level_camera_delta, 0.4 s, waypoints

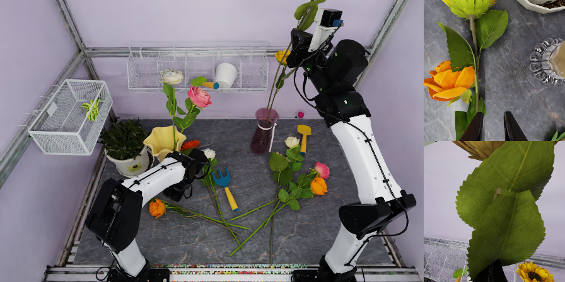R 222 301 628, -30 -25 92, 94 9 34, 2. L -152 802 425, -37 91 21, 36 -7 93, 21. Camera 889, 0 77 64, 100 0 0

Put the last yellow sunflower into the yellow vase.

R495508512503498498498 L494505488490493501499
